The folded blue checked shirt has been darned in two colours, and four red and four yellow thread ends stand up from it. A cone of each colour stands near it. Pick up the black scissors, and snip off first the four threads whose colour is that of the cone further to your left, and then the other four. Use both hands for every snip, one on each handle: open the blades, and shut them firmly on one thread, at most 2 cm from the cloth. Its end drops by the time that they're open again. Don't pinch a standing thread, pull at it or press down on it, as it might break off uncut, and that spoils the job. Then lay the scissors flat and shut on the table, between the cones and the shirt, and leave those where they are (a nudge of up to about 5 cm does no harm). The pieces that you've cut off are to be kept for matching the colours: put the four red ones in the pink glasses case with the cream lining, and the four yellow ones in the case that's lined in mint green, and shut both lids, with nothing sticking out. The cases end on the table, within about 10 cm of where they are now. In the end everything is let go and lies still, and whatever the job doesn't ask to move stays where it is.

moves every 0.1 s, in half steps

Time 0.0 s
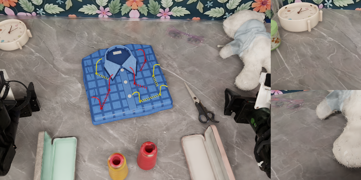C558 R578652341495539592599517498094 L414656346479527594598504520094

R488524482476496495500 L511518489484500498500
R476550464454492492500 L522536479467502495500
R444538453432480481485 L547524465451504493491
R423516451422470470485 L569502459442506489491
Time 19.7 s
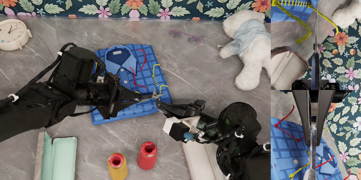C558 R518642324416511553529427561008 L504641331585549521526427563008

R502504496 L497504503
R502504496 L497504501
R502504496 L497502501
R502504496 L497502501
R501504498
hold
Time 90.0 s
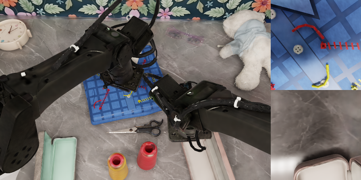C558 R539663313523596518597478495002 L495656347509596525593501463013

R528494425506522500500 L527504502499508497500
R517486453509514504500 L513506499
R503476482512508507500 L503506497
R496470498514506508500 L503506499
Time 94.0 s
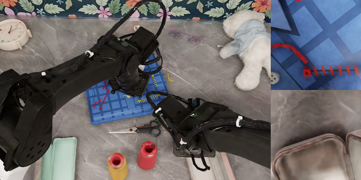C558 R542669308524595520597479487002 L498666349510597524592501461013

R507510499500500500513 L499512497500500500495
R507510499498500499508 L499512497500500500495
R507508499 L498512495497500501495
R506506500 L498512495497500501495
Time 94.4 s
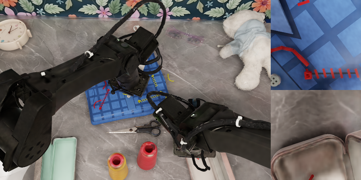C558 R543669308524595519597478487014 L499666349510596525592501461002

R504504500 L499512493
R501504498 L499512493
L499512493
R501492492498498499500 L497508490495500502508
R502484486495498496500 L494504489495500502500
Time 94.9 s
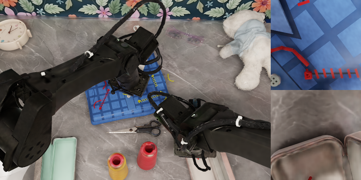C558 R543670307524595519597478487014 L499666349510596525592501461002

R499464487495496496500 L494492489495500502500
R496442494494492498500 L492480488492500503500
R483414532502482505500 L486466481494494504500
R474394563506472511500 L479454476498488504500
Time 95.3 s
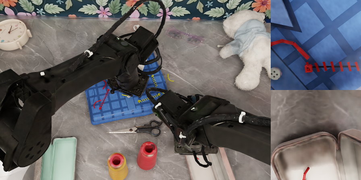C558 R542664309525595519597476492014 L498666348509597523592501461002

R469390596508466516500 L457454457502478505500
R468396614508462518500 L435448437504468506500
R451418625508460518500 L401448403504460512500
R435446627508460518500 L390456390505454515500
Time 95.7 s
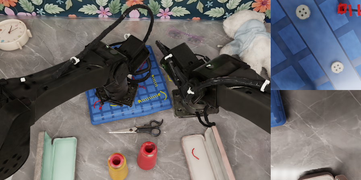C558 R537648330513595529599485504014 L487664336501598520596504473002

R405476621508460518500 L387462385507454516500
R384488619511462522500 L388466389507452514500
R364502611514464523500 L389478392509454515500
R355512601516464524500 L389486392509454515500
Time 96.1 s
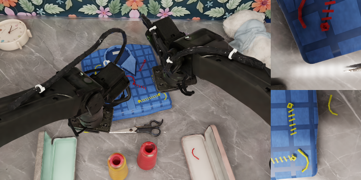C558 R523649349502594533598491520014 L470663316489598518599512493002

R359522574513468521500 L402494401507462514500
R366526553511470520500 L414498415505468513500
R397516536508478516500 L436496441506476511500
R423506525507484514500 L450494458504484510500
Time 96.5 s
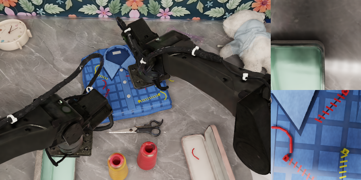C558 R507657356494593535595494532014 L459666302482597515598517505002

R449490520507490514500 L468488478505490509500
R462482515506494511500 L478484491506494507500
R468480510506496511500 L482482497506496507500
R470482509504496510500 L482480497506496507500
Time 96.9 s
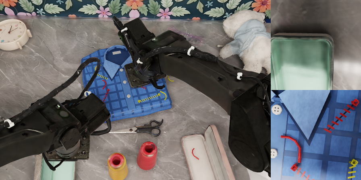C558 R505657357492593536594495533014 L458666300481597515598518508002

R472486506503496510500 L484480498506496507500
R472486506503496510500 L484482496507496505500
R477488504503496508500 L486484497505498504500
R484494502502498505500 L488490497
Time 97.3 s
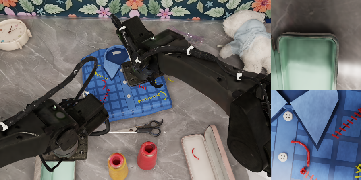C558 R503656358489592537594498535014 L457664300480596517598518509002

R493498501 L493496497
L496500498
hold
hold
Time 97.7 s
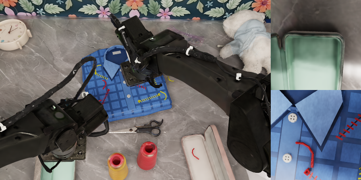C558 R501655358487592537594499535014 L455664300478596517597520509002

hold
R501504509
R498510516
R493524527502500501500
R493534532504500502500
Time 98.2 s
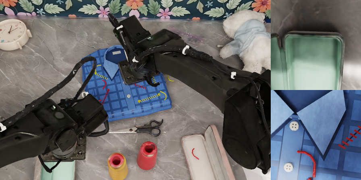C558 R500656360487592538594499535014 L455664300478596517597520509002

R495544528 L502506505
R497546523502500501500 L503510508501500498500
R505536515500502500500 L504520512503500497500
R509530504 L503532514
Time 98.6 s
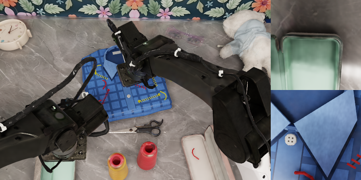C558 R498664363486591538593499535014 L456665300479596518598519510002

R511518500 L497540512
R512514496 L494544510500500500500
R515514495 L494536508497500501500
R516514493 L495528507
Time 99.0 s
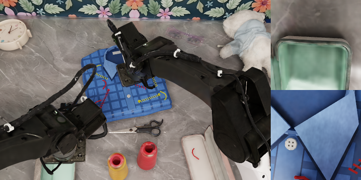C558 R498664363485591540594500535014 L454670301478596517597520510002

R516514493495502496500 L500518506
R516514493495500496500 L498512504
R516514492495500496495 L500508504498500499514
R516514492495500496495 L501508503498500499512
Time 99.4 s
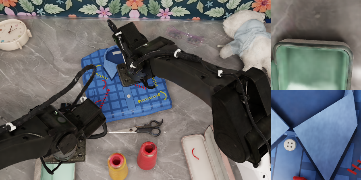C558 R498664364485591540594500535010 L454671301478596518597520510010

R514514493493500495495 L501508503498500499507
R511514489493500495495 L501508503
R509514489493500495495 L501508503
R511514489493500495500 L500506500
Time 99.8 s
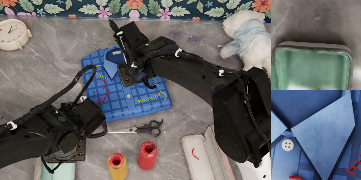C558 R498664364485590540594500535002 L454671301478596517597520510014

R511512489494500493500
R510512491495500496500
R505510487495500496508 L500496494497500501500
R502508484495500496500 L500490489
R501500477494500493500 L501476483495500502500
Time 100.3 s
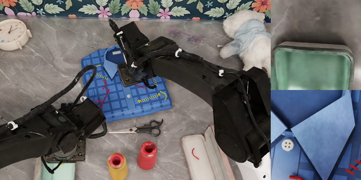C558 R498664364485590540594500535002 L454672301478596517597521510014

R500492470492500493500 L501464481494500504500
R500480468492500493500 L508452486
R497466464492500493500 L518442494503500497500
R492460471495500496500 L519448497504498495500
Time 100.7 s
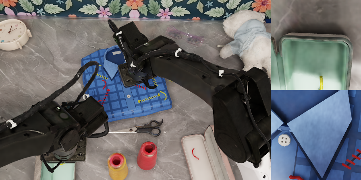C558 R500664362488592538594497535002 L454667300476596515597523509014

R486452477497498501500 L514456497505498493500
R480454485 L510468497504498495500
R478454491503498508500 L508476497
R477456493505498509500 L507478499
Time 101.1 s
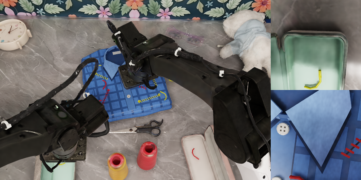C558 R500664361490593536594496535002 L455665300477596515597522509014

R476456495505498509500 L509480499
R476456495505498509500 L508480501
R476456495505498509500 L508482501
R478458495505498509500 L504488500
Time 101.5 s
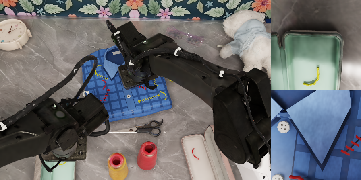C558 R500663360491593535594496535002 L456663300478596517597520509014

R479460498507498509500 L503496499
R484466507508500507500
R492472519510502506500
R500482522508504506500
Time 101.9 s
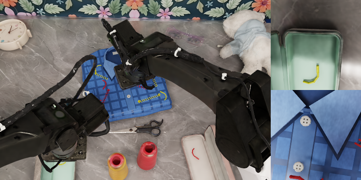C558 R497659358488593535593498537002 L456662300478596517597520510014

R501492518506502502500
R501496513
R502496512
R503500510
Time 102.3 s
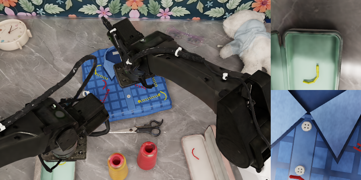C558 R497658359487592536593499536002 L456662300478596517597520510014

R504500506
R503502503
R502504501
R502504501
R502504501
R502504501
R500504500
R501504498
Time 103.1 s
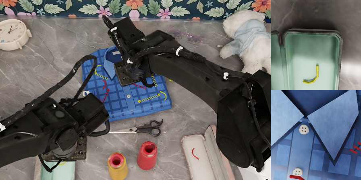C558 R497658359487592537593499536002 L456662300479596517597520510014

R501504498
R501506498
R501506498
R502502494 L499494508500504500500
R505500493497500497500 L500488515498506499500
R516488483496506494500 L510482549499518497500
R524476473495510491500 L516480578498530495500
R548462446496520490500 L518484620499538493500
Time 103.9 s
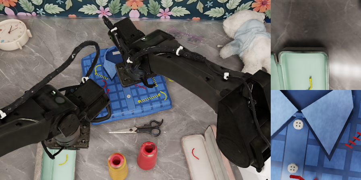C558 R499657358491593536594496534002 L459659308483597519598517503014

R565446425496528488500 L524488646498544488500
R589444389498534484500 L531492666500546485500
R598454367495538481500 L533496672501548483500
R606478351492540477500 L533498667501546483500
